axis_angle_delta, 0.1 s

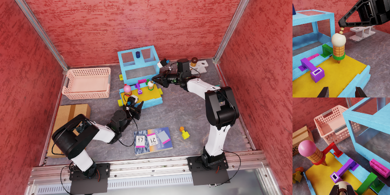R 446 -63 174, 30 90 -31, 86 -40 -33, 7. L 323 30 133, 82 -56 -11, -57 -82 0, 29. Camera -119 4 887, 53 -1 -85, -6 -100 -2

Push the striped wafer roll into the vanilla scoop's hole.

right rotation: -0.42 -0.76 0.50 0.1; gripper: 0.4
left position: 0.0 0.0 0.0; gripper: 3.0
